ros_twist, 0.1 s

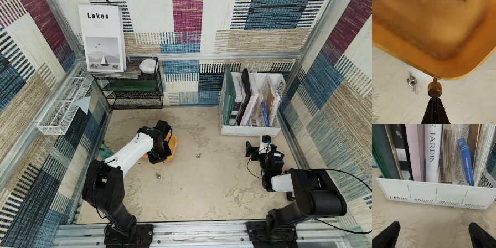R 377 -316 110, 97 -2 -22, -1 -100 3, 89. L 301 171 102, 9 -6 -99, 34 -94 9, 4. Camera -106 52 891, 62 0 -78, -2 -100 -1

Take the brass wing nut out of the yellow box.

right_twist: {linear: {x: 0.000, y: 0.000, z: 0.000}, angular: {x: 0.00, y: 0.00, z: 0.00}}
right_gripper: {position: 0.089}
left_twist: {linear: {x: -0.218, y: 0.041, z: -0.003}, angular: {x: 0.17, y: 0.05, z: 0.11}}
left_gripper: {position: 0.000}
